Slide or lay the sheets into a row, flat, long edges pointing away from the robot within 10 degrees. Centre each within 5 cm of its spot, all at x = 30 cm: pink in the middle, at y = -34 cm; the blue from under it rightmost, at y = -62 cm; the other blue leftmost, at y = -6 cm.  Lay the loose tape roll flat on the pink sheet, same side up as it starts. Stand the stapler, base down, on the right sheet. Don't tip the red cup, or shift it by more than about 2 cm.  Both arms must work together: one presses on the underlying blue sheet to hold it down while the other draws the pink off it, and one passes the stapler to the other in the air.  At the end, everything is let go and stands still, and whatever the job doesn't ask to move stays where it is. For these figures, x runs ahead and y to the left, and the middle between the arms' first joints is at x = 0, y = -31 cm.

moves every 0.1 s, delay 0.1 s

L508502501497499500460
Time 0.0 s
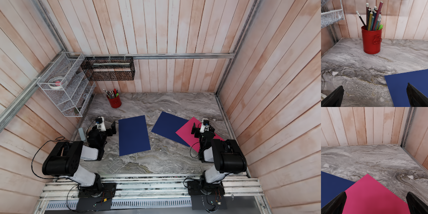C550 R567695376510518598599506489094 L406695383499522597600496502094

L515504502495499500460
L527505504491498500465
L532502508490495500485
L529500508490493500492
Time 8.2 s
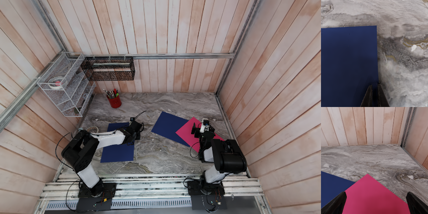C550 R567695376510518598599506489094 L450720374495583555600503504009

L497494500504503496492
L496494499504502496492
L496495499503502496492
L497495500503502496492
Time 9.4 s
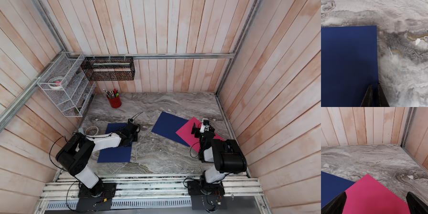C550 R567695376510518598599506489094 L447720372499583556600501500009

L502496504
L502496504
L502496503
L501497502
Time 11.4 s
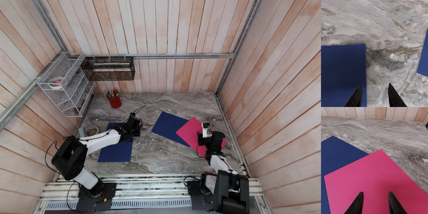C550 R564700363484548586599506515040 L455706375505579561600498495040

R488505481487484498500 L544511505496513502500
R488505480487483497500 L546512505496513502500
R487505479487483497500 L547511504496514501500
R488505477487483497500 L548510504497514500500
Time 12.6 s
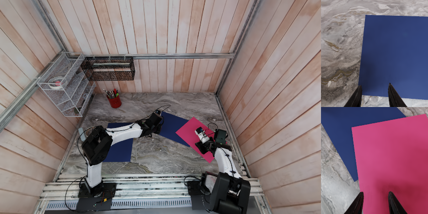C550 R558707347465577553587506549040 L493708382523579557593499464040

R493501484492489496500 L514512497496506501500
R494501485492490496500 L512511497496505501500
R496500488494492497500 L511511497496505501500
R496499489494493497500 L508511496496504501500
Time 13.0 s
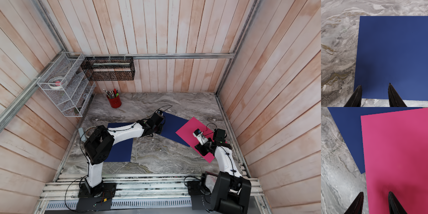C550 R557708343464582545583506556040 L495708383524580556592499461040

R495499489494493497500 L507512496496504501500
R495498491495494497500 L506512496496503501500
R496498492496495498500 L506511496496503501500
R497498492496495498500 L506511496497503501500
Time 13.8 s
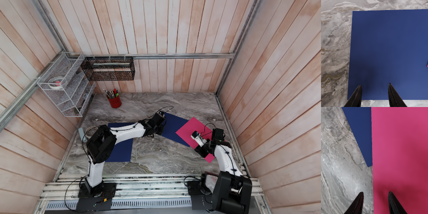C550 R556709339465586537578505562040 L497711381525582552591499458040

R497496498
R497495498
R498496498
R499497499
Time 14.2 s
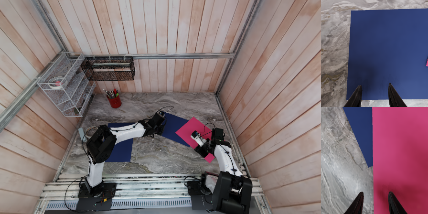C550 R555709339465586537578505563040 L497711381526582552590498457040

R499498499
hold
hold
hold
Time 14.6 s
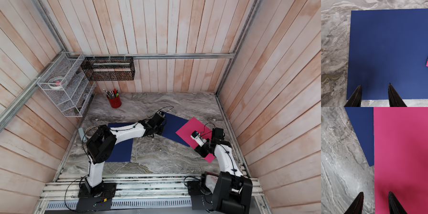C550 R555709339464586536577506563040 L497711381526582552590498457040

hold
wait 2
R500508500 L500510500
R501514499 L499518501
R501517497 L498521501
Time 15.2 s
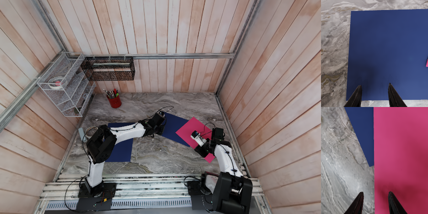C550 R555708339465586536577505563040 L498711381526581552590498457040

R500522495 L497522499
R500522495 L499516499
R500520496 L499512500
R500518497 L500510500
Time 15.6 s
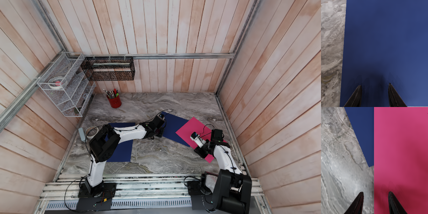C550 R555712339465586536577505564040 L497718381525582551590499457040

R500516497 L499511499
R500516496 L499511499
R500516495 L498511499
R500516495 L498511499
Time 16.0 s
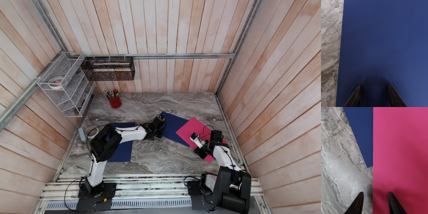C550 R555715339465586536577504564040 L497720381526582552590498457040

R500513495 L498509498
R500511495 L497509497
R499509495 L497509497
R499509494497501502500 L496509497
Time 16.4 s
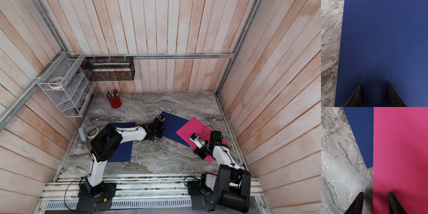C550 R555716339465586537576504564040 L498721381527581553590498457040

R499510493497501502500 L496508497
R499510493497501502500 L496509497
R499507494 L496508497
R499504496 L496508497
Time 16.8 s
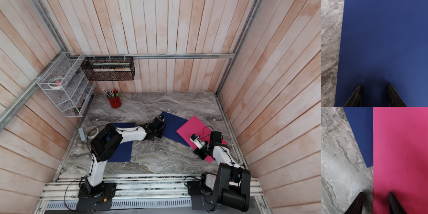C550 R556718339465586536577505564040 L498721381527580553590497457040

R499504496498500501460 L496508497
R499504496498500501460 L496508497498500502500
R498504494497499501482 L496507496498501502500
R498503494498500500492 L496507496498501502500
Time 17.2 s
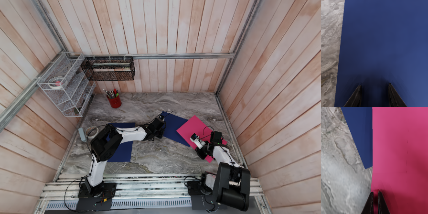C550 R556718340464585538577504564008 L498721382528580553590497457040

R498503494498500500492 L497507496498501502500
R498503494498500500492 L496507496498500502500
R499503494 L496507496497500502500
R499503495 L496507496497500502500
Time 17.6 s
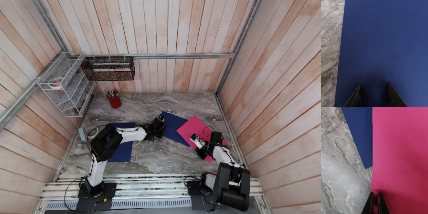C550 R556718340464585538577504564008 L498721382528580554590498457040

R499502495 L496507496497500502500
R499503495 L497507496497501502500
R500503495 L496507496497500502500
R500502495 L497507496497500502500
R500502495 L496506496498500502500
R500502496 L497506497
R499502496 L497506497
R500502496 L497506496498501502500
R500502496 L497506496498500502500
R500502496 L497506496498500502500
R500502496 L497506496498500502500
R500502497 L497506496498501502500
R500502497 L497506496498501502500
R500502497 L497506496498500502500
R500502497 L497506496498500502500
R500502497 L497506496498500502500
R500502497 L497506496498500502500
R500502498 L497506496498500502500
R500502498 L497506496498500502500
R500502498 L497506496498501502500
R500502498 L497506496498501502500
R500502498 L497506496498500502500
R500496498 L496509495498500502500
R501490498 L495512493498500502500
R502490496498503500492 L495512493498500502500
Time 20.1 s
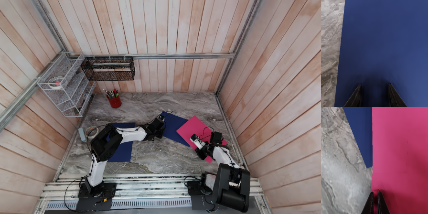C550 R555718339464585537577505564008 L498721382528579554590498457040

R504491498500507499492 L495511494497500502500
R509492502502513498492 L495511494497501502500
R512493505505519497492 L495511494497501503500
R516493508506523497492 L495511494497501503500
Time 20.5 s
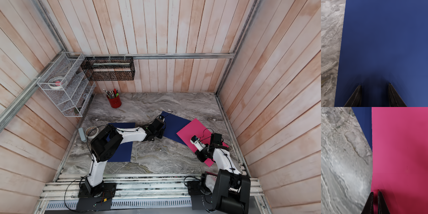C550 R554717334464587534581511558008 L498721382528579555590498457040

R519493509506526496492 L495511493496500503500
R524493511506528495492 L495511494496500503500
R526492513506529494492 L495511494497500502500
R530492515506530493492 L496510494497501502500
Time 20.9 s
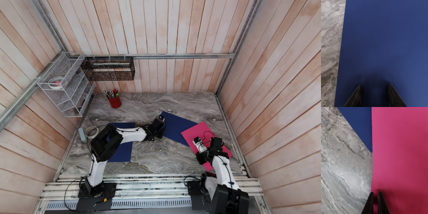C550 R556717332471587540591512539008 L498721382528579555590498457040

R532492516506530493492 L496510494497501502500
R535493516506530492492 L495511494497501503500
R537493516506530491492 L495511494496500503500
R536494516506526490492 L495511494496500503500
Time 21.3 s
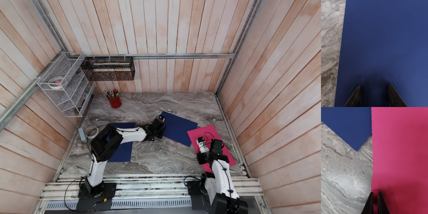C550 R558717332477587544597515521008 L498721382528579555590498457040

R535494516506523489492 L495511494496500502500
R533494515506518488492 L496510494497501502500
R531494515506514488492 L496510494497501502500
R529494514506512487492 L496510494497501502500
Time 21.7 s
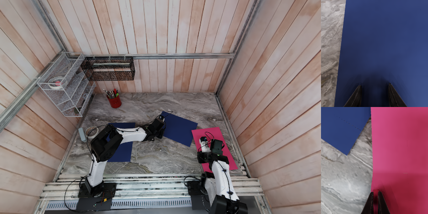C550 R561717333483587546598516506008 L498721382528579555590498457040

R528494514506510488492 L495511494497500502500
R528494514506510488492 L496504497496500503500
R527493514506509488492 L498497500496500503500
R526493514506509488492 L498490501497501502500
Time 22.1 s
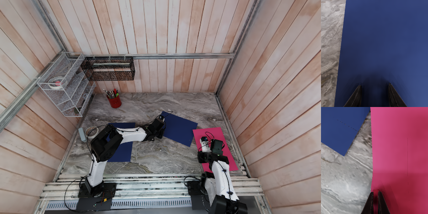C550 R561717333484587546599516504008 L498721382527579555590498457040

R526493514506509488492 L498485501
R526493514506508488492 L498482500
R526493514506508488492 L499481500
R525493514506508488492 L500478501
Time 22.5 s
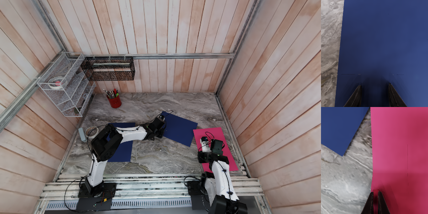C550 R562717333484587546599516503008 L498721382526581552590498457040

R525493514506508488492 L500475501
R525493514506508488492 L501472502
R525493514506508488492 L501469502
R525493514506508488492 L502467503
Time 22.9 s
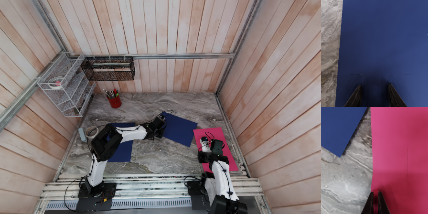C550 R562717333485587546599516503008 L497721381525583550590499457040

R525493514506508488492 L502465504503500497500
R525493514506508488492 L503465505504500497500
R525493514506508488492 L504466506504500496500
R525493514506508488492 L505466506505500496500
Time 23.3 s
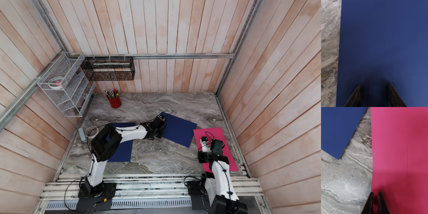C550 R562717333485587546599516503008 L496721380523585548590500457040

R525493514506508488492 L505466506505500495500
R525493514506508488492 L505466507505500495500
R525493514506508488492 L506466507506500495500
R525493514506508488492 L507467508506500495500
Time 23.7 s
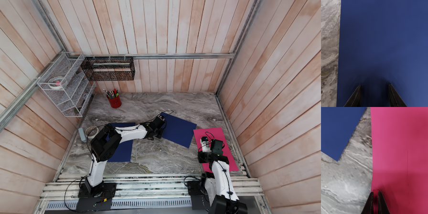C550 R562717333485587546599516503008 L495721379521586547590501457040

R524493514506508488492 L509469511507500494500
R524493514507508488492 L510474512507500494500
R524493514506508488492 L508483509505500495500
R524493514506507489492 L505493506503500497500
